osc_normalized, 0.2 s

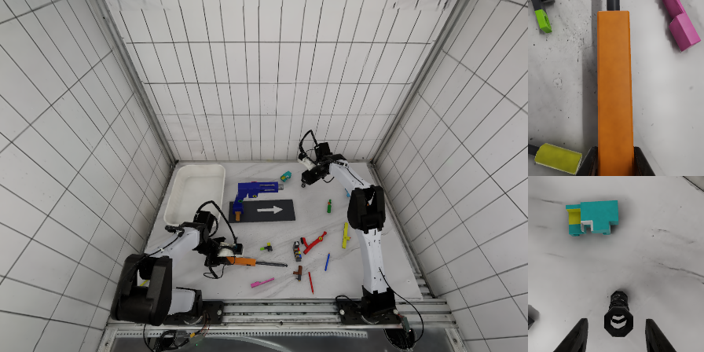R 560 -154 76, 37 30 -88, 62 -78 -1, 44. L 171 197 46, -7 -50 -86, -99 10 3, 22. Camera -120 61 893, 65 0 -76, 0 -100 0

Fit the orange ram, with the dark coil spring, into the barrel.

[0.001, 0.000, 0.006, 0.001, -0.005, 0.000, 0.04, 0.000, 0.000, 0.000, 0.000, 0.000, 0.000, 1.00]
